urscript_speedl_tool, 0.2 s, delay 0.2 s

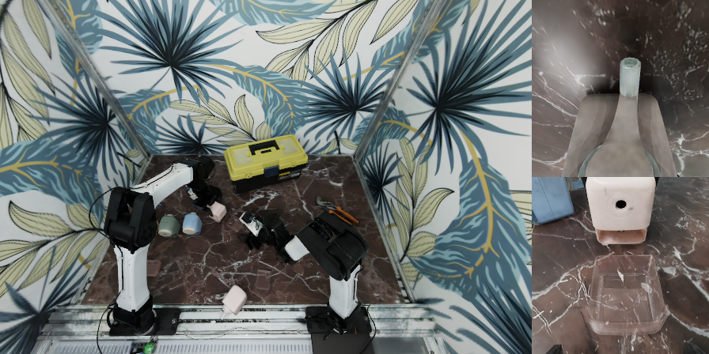R -73 775 344, -76 47 44, 50 0 86, 75. L -202 743 418, 26 96 -13, 49 -1 87, 53. Camera 801, 1 78 62, 100 -1 0

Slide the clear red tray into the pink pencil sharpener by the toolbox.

speedl(in_tool([0.016, 0.012, 0.046, 0.00, 0.03, -0.02]), a=5) # right
rq_move(46) # right
speedl(in_tool([0.000, 0.000, 0.000, 0.00, 0.00, 0.00]), a=5) # left
rq_move(220) # left
